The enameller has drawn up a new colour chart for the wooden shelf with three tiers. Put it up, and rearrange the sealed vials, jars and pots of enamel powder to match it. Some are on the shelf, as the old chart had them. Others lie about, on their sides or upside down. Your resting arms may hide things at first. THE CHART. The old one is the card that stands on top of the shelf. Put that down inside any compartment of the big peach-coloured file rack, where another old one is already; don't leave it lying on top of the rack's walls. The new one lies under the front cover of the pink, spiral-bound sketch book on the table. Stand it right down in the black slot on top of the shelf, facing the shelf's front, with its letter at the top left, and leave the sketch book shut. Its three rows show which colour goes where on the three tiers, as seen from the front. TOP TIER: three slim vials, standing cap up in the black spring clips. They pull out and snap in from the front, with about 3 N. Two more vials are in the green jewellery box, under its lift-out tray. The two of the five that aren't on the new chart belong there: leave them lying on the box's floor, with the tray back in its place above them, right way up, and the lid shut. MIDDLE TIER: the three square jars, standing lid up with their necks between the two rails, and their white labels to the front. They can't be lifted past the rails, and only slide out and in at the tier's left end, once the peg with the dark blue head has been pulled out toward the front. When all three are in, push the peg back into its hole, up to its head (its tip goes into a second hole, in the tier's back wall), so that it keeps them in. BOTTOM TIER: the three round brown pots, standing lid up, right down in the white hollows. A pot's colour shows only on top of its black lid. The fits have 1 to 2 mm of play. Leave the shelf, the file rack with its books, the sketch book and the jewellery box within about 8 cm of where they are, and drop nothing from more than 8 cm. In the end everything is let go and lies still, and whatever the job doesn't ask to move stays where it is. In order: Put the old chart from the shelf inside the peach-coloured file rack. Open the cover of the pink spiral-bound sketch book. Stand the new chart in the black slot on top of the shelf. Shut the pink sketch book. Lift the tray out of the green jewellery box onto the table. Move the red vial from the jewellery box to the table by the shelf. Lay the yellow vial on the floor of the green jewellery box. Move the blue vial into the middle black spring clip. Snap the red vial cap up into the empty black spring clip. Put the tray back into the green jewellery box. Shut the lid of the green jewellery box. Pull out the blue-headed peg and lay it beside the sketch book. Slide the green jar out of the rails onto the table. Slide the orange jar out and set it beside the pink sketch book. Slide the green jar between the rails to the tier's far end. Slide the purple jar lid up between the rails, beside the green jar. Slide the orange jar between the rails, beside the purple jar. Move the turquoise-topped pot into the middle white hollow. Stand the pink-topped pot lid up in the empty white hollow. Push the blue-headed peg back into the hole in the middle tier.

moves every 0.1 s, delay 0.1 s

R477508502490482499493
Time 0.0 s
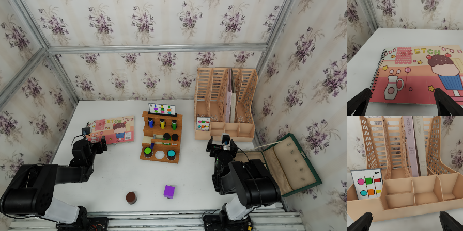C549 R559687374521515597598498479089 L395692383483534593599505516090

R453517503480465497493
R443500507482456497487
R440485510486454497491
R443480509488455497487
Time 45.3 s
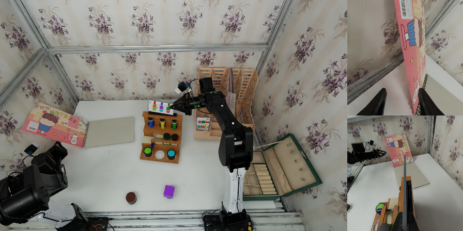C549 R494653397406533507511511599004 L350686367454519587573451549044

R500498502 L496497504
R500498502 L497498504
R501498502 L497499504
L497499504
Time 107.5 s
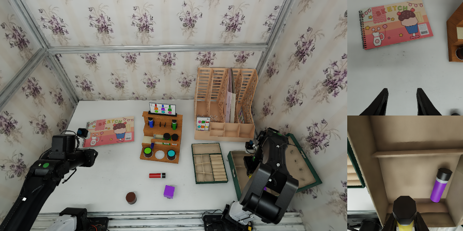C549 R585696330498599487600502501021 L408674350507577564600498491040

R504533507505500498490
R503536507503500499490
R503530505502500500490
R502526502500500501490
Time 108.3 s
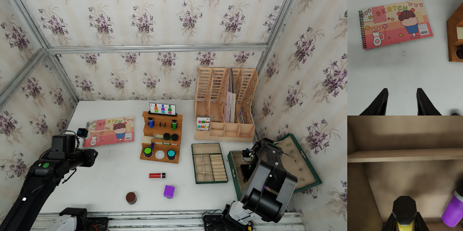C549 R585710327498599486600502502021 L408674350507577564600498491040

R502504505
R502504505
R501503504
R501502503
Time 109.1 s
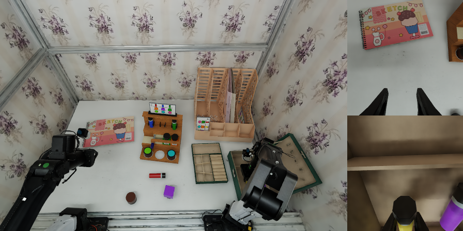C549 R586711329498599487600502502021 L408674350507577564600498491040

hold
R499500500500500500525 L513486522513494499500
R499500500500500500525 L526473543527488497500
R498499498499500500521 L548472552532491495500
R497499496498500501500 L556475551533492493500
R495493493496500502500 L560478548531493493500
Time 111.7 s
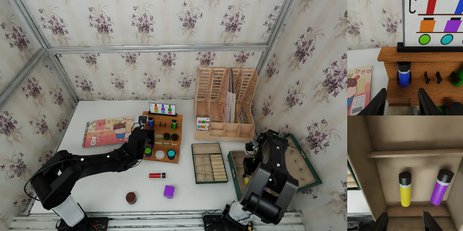C549 R586698330498599487600502502045 L467675388515527595599500484044

L501502500
L500502500
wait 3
L503502510501501500500
L506503520502502500500
L506505526
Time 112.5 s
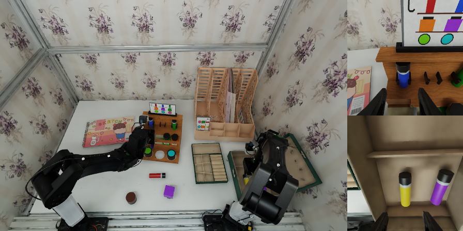C549 R586698330498599487600502502045 L468675389516527595599500484044

L505506526501501500500
L504503521
L503501516501500499500
L502500509
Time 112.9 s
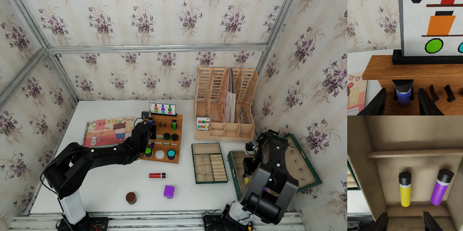C549 R586698330498599487600502502045 L469678397515527595599501484044

L502499504
L502499501
hold
hold
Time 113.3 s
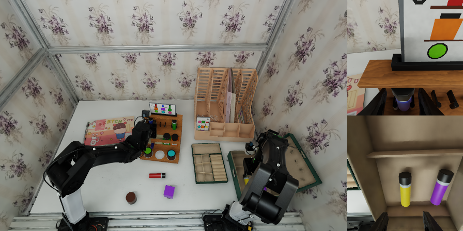C549 R586698330498599487600502502045 L469678399515526595599500484044

hold
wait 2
L501500500500500500460
L501500500500500500460
L500500499500500500478
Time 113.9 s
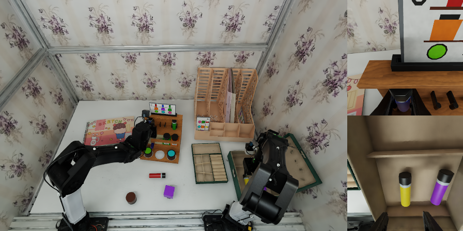C549 R586698330498599487600502502045 L469678399516526595599500484023

L500500499500500500478
L500500499500500500478
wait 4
L499499496
L498498493500499500490
L497499489
L495499486
L494500482
L493502478498498502490
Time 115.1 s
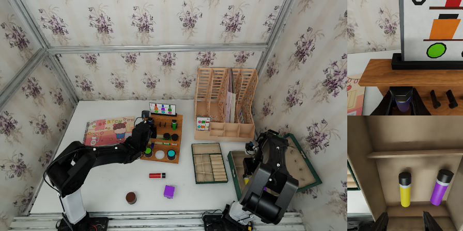C549 R586698330498599487600502502045 L469678398515525596599500484023

L492498476497498503490
L490495477496497503490
L487492471496495503490
L485489464496493503490
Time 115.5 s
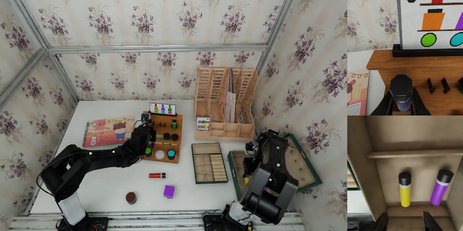C549 R586698330498599487600502502045 L468677392515527595599502484023

L510484466498496502490
L537478473499499500490
L544483490500501499490
L540487505501501498490
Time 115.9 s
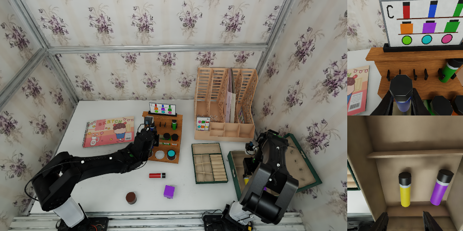C549 R586698330498599487600502502045 L476671383517527595598502482023

L517505519499497500490
L501514528498495502490
L494511522498495502490
L492504514499496501490
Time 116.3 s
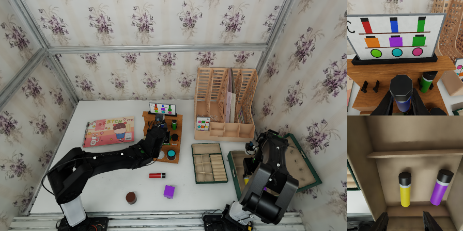C549 R586698330498599487600502502045 L485671388518526595598501481023

L495499505
L498498501
L498498501
L498499501
L498499501
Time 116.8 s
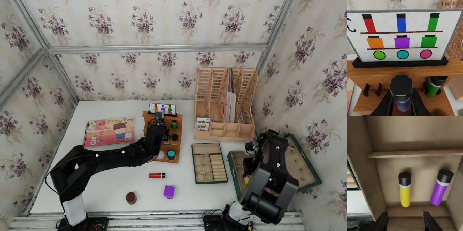C549 R586698330498599487600502502045 L484671390516526595598501483023

L498499501
L498500501
L498500501
L498500501
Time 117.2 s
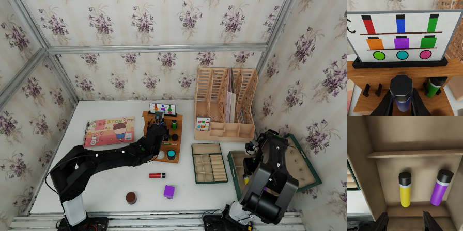C549 R586698330498599487600502502045 L484671390516527595598502483023

L498499501
L498499501
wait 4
L499502501501499499490
L499504502502499499490
L500509502
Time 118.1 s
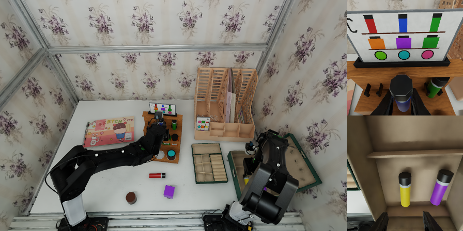C549 R586698330498599487600502502045 L484671390515527595599501484023

L500515501
L500524500
L499530498498501502490
L499526498498501502490
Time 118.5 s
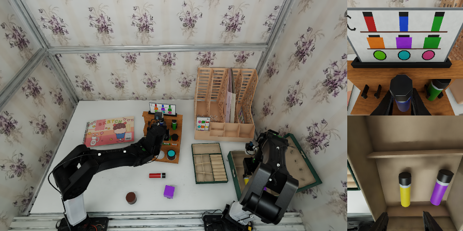C549 R586698330498599487600502502045 L484673391515525596599500484023

L499518498
L499511498
L499510498
L499511497
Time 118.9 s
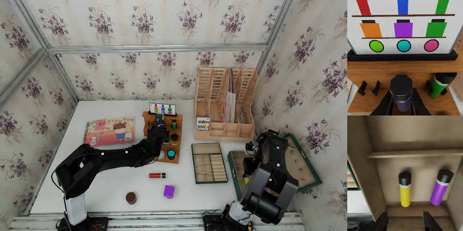C549 R586698330498599487600502502045 L484676391515526595599501484023

L499510498
L500507499
L501504499
L502501499
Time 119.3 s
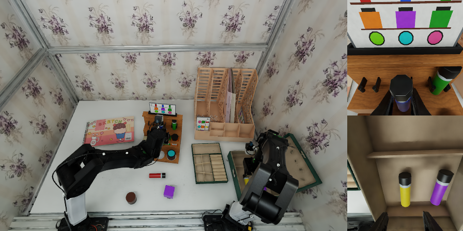C549 R586698330498599487600502502045 L483678391515526595599501484023

L502502499
L501501499
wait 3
L501504501497501502490
L501507503494501503490
L502506507494501503490
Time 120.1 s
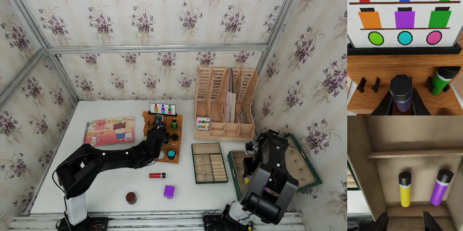C549 R586698330498599487600502502045 L484678391515527595599501484023

L502505510495501502490
L502505511497500502490
L502505511
L501505512
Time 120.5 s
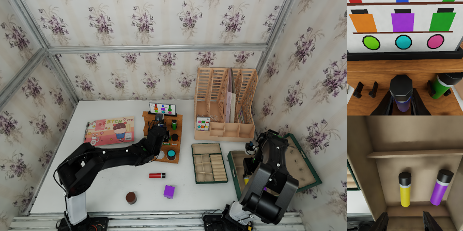C549 R586698330498599487600502502045 L484678393516528595599501483023

L501505513
L500505512498499501490
L499506511
L499506507
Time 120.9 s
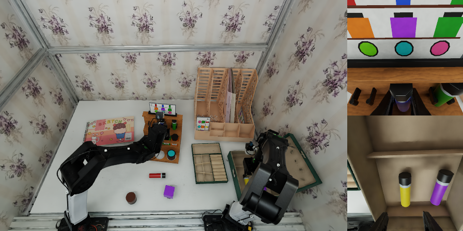C549 R586698330498599487600502502045 L485678396515528595599500484023

L500506505
L500506503
L500507502
L500506502
L500506502
L500506502
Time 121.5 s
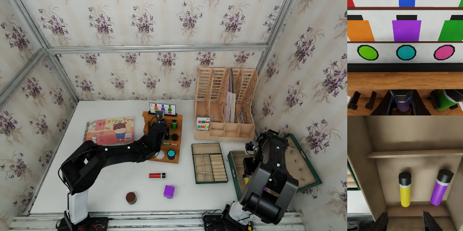C549 R586698330498599487600502502045 L484678397515528595599500484023

L500506501
L500506501
L500506501
L500506501
L500506501
L500506501
L500506501499500502524
L500506501499500502524
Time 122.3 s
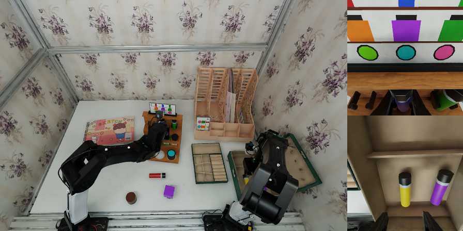C549 R586698330498599487600502502045 L484678397515528595599500484025

L500506501499500502520
L500498501
L500490501
L501488502502500498500
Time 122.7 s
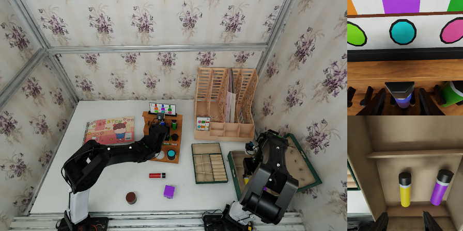C549 R586698330498599487600502502045 L484683397515532594599503484045

L500489501502499498500
L499490501502499498500
L496492492501498500500
L493493484500497501500
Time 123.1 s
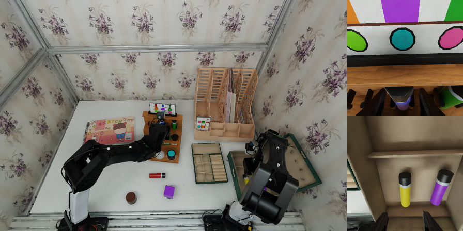C549 R586698330498599487600502502045 L485682397515531594599502484045

L493498466496501506500
L493504450491506511500
L496507440484516517500
L496508438479524522500
